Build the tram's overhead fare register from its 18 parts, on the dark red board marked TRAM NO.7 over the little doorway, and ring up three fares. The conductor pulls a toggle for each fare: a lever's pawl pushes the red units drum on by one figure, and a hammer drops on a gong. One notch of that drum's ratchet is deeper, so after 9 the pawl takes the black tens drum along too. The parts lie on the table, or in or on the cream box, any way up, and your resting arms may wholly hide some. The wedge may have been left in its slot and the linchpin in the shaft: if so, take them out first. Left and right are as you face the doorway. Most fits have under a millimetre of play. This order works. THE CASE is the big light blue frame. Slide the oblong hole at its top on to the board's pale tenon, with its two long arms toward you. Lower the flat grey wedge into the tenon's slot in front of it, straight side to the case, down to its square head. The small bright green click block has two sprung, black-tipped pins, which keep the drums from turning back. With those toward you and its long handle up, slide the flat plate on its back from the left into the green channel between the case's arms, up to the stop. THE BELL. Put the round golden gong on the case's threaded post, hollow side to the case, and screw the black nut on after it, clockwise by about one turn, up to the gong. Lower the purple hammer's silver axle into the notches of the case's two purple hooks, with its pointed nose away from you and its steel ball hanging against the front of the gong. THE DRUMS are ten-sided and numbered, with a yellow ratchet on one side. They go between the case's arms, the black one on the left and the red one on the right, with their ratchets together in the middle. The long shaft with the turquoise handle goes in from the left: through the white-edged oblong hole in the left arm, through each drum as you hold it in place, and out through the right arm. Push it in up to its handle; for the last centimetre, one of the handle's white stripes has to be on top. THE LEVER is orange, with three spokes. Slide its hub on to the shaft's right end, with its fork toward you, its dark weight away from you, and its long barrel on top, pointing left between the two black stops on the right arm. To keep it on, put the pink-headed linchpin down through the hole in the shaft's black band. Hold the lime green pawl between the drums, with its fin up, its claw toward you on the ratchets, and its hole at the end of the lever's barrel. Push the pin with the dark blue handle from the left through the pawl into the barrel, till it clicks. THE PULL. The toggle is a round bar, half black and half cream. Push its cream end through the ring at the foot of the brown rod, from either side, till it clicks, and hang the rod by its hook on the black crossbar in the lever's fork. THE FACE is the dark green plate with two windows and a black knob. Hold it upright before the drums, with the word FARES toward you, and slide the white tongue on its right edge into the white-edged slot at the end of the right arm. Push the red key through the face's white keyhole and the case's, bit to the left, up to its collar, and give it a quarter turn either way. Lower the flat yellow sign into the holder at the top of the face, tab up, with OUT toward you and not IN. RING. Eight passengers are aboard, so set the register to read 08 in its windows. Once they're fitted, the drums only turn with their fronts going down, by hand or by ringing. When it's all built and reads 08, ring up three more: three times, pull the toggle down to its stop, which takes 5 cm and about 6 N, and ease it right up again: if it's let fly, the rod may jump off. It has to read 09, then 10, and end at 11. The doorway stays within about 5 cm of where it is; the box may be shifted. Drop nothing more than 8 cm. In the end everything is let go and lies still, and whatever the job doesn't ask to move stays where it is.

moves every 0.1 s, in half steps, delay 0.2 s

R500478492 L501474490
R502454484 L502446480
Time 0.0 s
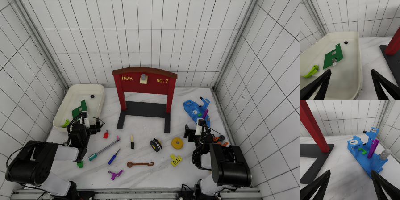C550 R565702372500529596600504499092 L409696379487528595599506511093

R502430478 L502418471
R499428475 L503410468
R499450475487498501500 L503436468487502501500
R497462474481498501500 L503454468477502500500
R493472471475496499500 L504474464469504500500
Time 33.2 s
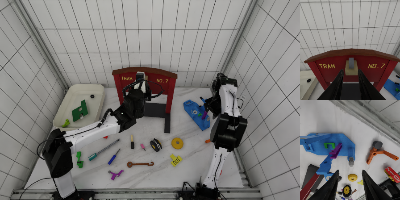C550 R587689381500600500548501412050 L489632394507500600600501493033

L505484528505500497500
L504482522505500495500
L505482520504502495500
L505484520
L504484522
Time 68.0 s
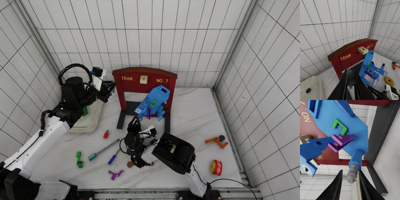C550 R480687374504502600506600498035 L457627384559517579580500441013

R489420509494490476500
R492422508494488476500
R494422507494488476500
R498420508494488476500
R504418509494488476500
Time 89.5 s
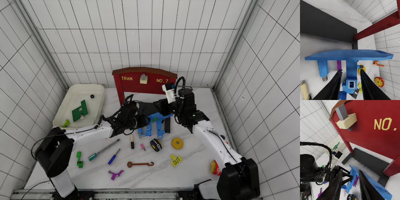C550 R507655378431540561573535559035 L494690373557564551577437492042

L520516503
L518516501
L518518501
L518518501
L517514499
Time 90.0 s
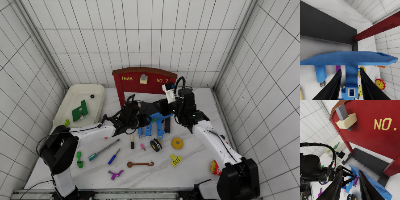C550 R507655378431540561573535559035 L496692375557564552577437492042

L514512496
L510508493
L510506493
L508508494
L503506497
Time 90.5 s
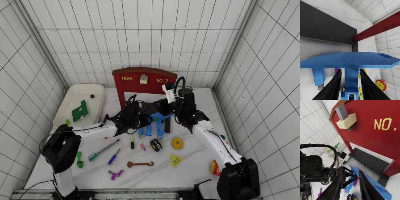C550 R507655378431540561573535559035 L497693376558564551577437491042

hold
hold
hold
L500500500500500500460
L500500500500500500460
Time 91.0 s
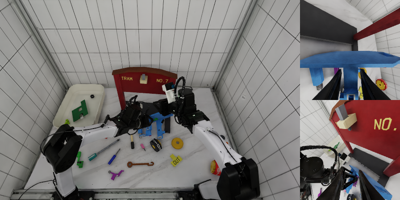C550 R507655378431540561573535559035 L498694375558564551577437491042

L500500500500500500473
L500500500500500500473
L500500500500500500473
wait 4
R500500500498500499507 L500486500
R500500500500500500507 L498472499
R516488480498504501505 L498458499
R533476457497508503500 L499444498
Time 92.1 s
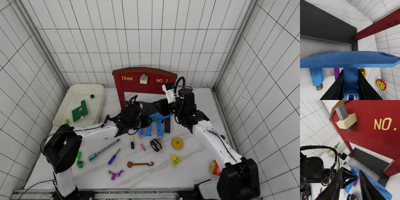C550 R507655378431540561573535559039 L498694375558564551577437491027

R532480430502506507500 L499440498
R522492413507502512500 L497438495
R509512409508498515500 L495434495
R486496430520498516500 L487426501506500500490
R466466443536498518500 L479414507508500500490
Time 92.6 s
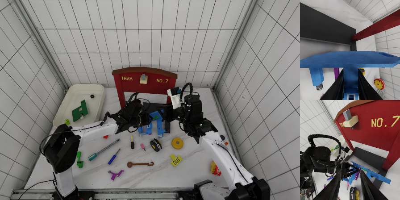C550 R512653367432537563573536558041 L499690376557566550578438492027

R454432462547502524500 L466426519514500508490
R459412476553508527500 L453444526521500514490
R462410496542518537500 L433464538523498513490
R462414510533524545500 L424474543523498508490
R461430520517528552500 L435466532517496492490
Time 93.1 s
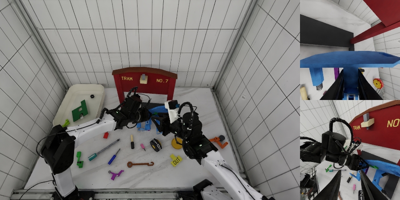C550 R504650354426518565567532567041 L497683379554566552581442490027

R463446527505530555500 L453454518513498477490
R470460527497528557500 L476440504510500465490
R476462520494528559500 L489428495508502457490
R478468513493526562500 L494424492505502454490
R479472507491524562500 L493424490503502451490
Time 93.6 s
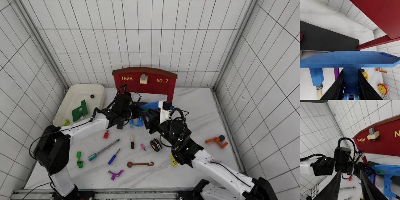C550 R493643355431498573565543563041 L485684384552563557580441491027

R482484503487522561500 L489426489503504451490
R484490504485520562500 L488426484503504451490
R485500500483518562500 L484424481503506451490
R484512500480518559500 L486420477503508451490
R487520496478518558500 L485418473503510451490
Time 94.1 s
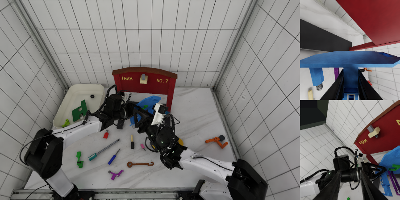C550 R485641356442484580553567552041 L483677384564551558565424495027

R487524494478518558500 L481418470503512453490
R491534493478520558500 L482422466505514454490
R493540494476520558500 L483422464505516454490
R498554499474524555500 L485426465505518454490
R503564503475526553500 L489426466504522455490
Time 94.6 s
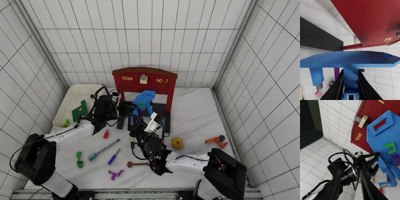C550 R478649354457482588532588534041 L478670381576534556542409497027

R507542506482522541500 L493434471505520466490
R511546505483522537500 L497438472507522469490
R513550506485524537500 L500444471507524469490
R507556504485522531500 L497452472506522472490
R509574505484524527500 L496464476503522476490
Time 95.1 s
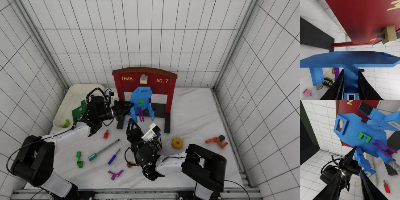C550 R477662354472486595514597518041 L476663379585518550523403497027

R515574504486526527500 L498474479502524478490
R518576503486526527500 L497484481500524479490
R515556500490520520500 L497490481500520485490
R517544507492518514500 L500492484501518488490
R518536511495516509500 L502494486503518490490
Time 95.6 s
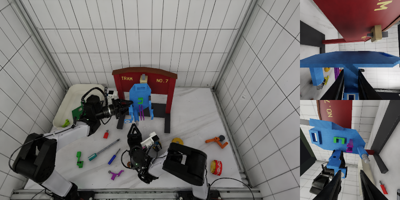C550 R479676355488493599503600508041 L476659378591507541509400496027

R517544515495516505500 L500498492500518492490
R515546514494514500500 L498496493500516492490
R515538514494512498500 L498488493504514493490
R512524518496510499500 L502482492506512493490
R507520519497506497500 L505480495508512494490
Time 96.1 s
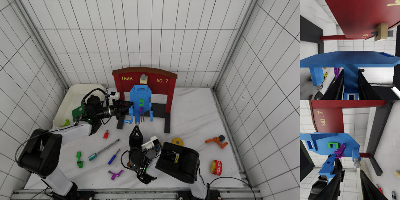C550 R481683356496496600498600504041 L477661378594504534505400499027

R504520522497504495500 L507484498505510495490
R502520521496502493500 L507488496505510495490
R498522522496500491500 L510490494503510497490
R495520519496500491500 L508490492503510497490
R492518514496498491500 L507490491502510499490
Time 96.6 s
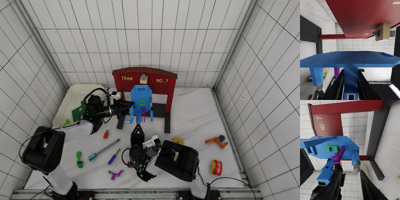C550 R484683360501496600495600504041 L478662379595502531503400499027

R492518508496498493500 L503490490502508499490
R492518506498496493500 L503490490502508499490
R493516504498498493500 L503490490502508499490
R493516504498498493500 L503490490502508499490
R495514505498498493500 L503492490502506499490
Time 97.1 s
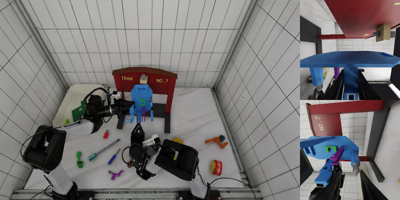C550 R483684361501496600496600504041 L478662379595502530502400499027

R497510503498498493500 L502494494
R499506502 L499494498
L498494499
L500494500
L500496500
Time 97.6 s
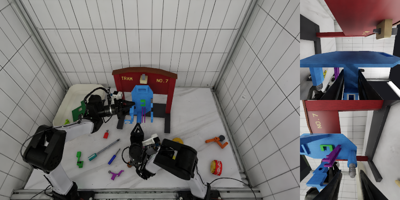C550 R483686362500497600498600503041 L479661378596502527502400499027

L500496500
L498496501
hold
hold
R502500501
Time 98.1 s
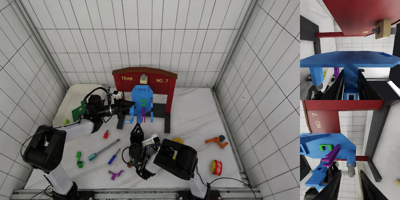C550 R483686362500498600499600502041 L479661378596501527502400498027

R501500502
R503500505
R502502507
R502502507
R500502506
R498502506
R498502506
R498500514
R498498520
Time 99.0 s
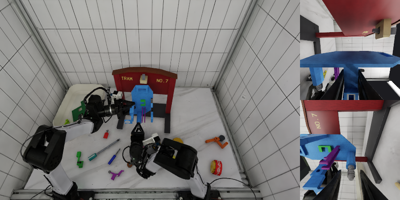C550 R483686363500498600499600502041 L479661378596501527502400498027

R497496526
R494496528
R493498519
R493500517
R494500515
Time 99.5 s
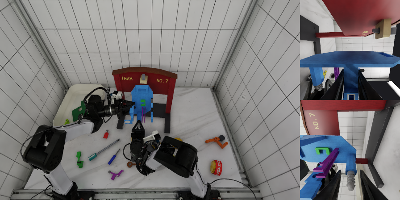C550 R484686367501498600500600502041 L479661378596501527502400498027

R495498519
R494496513
R494496515
R494498515
R494498513
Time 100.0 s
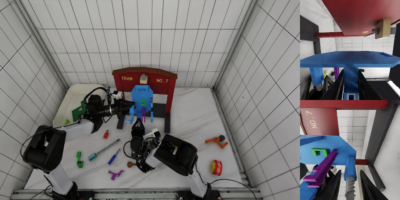C550 R484686370500498600501600502041 L479661378596501527502400498027

R495498509
R495498503
R495498503
R496496501500498506500
R498496501500498506500
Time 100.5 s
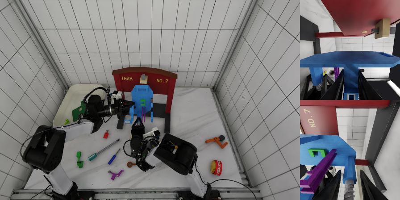C550 R483686371500498600502600502041 L479660378596501527501400498027

R498496501
R499496502
R499496502
R500496500
hold
hold
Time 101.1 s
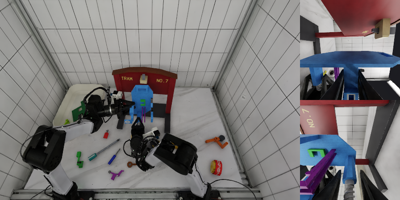C550 R483686372499498600499600502041 L479660378596501527501400498027

R500498500500502500460
R500498500500500500460
R500500500500502500475
R500498500500502500475
R502498501500502500475
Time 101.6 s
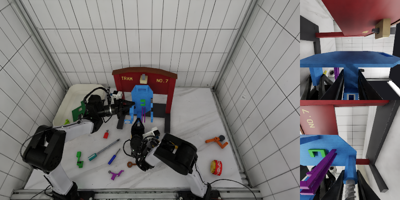C550 R483686372499498600499600502026 L479661378596501527502400498027

R502500499
R500500500
hold
hold
L500500500500500500526
L500500500500500500526
L500500500500500500523
hold
hold
L500504500
L500504500
L500504500
L500504500
L500504500
L500504500
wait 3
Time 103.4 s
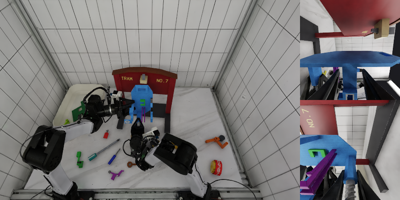C550 R483686372500498600499600502026 L479660378596501527501400498052

hold
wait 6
L472500494
L443500488500498500500
L448486492512490503500
L468466495524484505500
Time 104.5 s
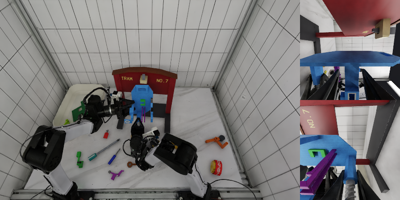C550 R483686372500498600498600502026 L477661377596501528502400499052

R515482483499498502490 L504452501533482507500
R529462471498498506490 L520456510534476512500
R551442466500498515490 L527464516534472514500
R561418469503498528490 L524466519531470515500
R552430477503498528490 L514466523528472512500
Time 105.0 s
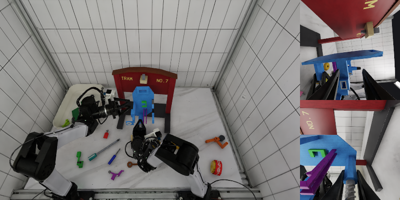C550 R486687370499500600501600500026 L474656376593500537506401486052

R556462501500496529490 L513458522530472512500
R564486524497496532490 L513450522532470513500
R560496529496496530490 L512450518530474512500
R540500542498494531490 L512442516533470515500
R516504554500490529490 L512440518534466518500
